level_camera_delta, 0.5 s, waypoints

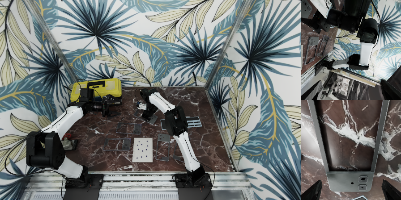R 3 844 522, 0 100 -1, 50 0 87, 93. L -178 620 439, 99 16 5, 14 -94 32, 93. Camera 878, 0 78 62, 100 0 0

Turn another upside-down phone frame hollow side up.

R498514497500500500501 L501500499500500500501
